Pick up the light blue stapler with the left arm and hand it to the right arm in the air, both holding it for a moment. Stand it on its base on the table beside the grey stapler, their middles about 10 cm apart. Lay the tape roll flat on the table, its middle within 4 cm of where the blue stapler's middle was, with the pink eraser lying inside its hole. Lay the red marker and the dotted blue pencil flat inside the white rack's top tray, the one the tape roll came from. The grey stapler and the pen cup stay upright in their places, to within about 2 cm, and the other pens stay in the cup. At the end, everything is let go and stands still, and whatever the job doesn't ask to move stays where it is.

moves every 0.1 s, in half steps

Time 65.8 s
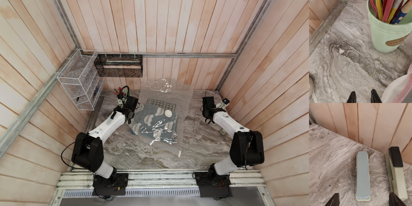C551 R616678379573555542549500413059 L444677384456564563587511549018

L541474551512482510500
L526478536510484508500
L520478527510486508500
L515480521508488509500
L519480525507490507500
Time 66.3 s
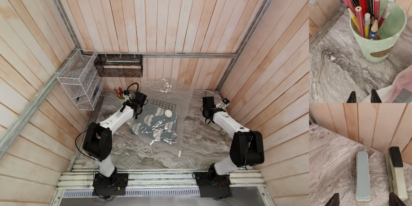C551 R616678379573555542549500413059 L452676392451559564584512553018

L519482523506490507500
L513484516505492505500
L510484510505492505500
L508486509503492505500
L508486511503492505500
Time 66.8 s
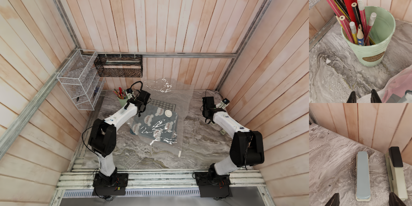C551 R616678379573555542549500413059 L455675396449558564583512555018

L508486511503494505500
L507488507503494505500
L505488503503494505500
L502488502503494505500
L500488498503494504500
